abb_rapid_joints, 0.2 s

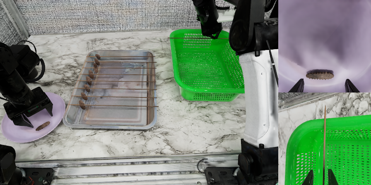R joints 7 135 126 -65 33 99, 521 -335 124, 28 -52 -81, -94 4 -35, 19. L joints -5 74 39 -56 1 -46, 178 287 39, -1 -2 -100, 66 -75 1, 58. Camera -124 -39 500, 66 2 -75, 0 -100 -2
T_ROB_R: MoveAbsJ [6.7,134.6,126.0,-65.5,32.8,99.1], vmax, fine, tool0;
T_ROB_R: g_MoveTo 18.7;
T_ROB_L: MoveAbsJ [-4.8,73.8,39.1,-56.2,0.6,-46.2], vmax, fine, tool0;
T_ROB_L: g_MoveTo 57.8;

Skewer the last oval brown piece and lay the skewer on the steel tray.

T_ROB_R: MoveAbsJ [5.9,134.7,126.8,-67.3,35.2,99.7], vmax, fine, tool0;
T_ROB_R: g_MoveTo 18.0;
T_ROB_L: MoveAbsJ [-5.4,73.9,37.6,-56.1,0.2,-46.9], vmax, fine, tool0;
T_ROB_L: g_MoveTo 57.5;
